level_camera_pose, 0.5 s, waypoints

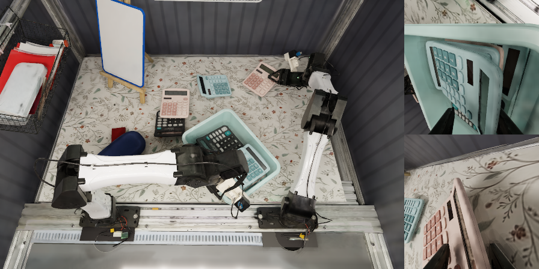R 319 843 729, -70 50 50, 70 62 36, 42. L 77 703 231, 41 86 29, -71 51 -49, 44. Camera 870, 0 89 46, 100 0 0
R580711432430550550570562536042 L519676308541586529429551451044

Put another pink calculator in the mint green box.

R581708434431549553570561536000 L516668306542586528429551452044
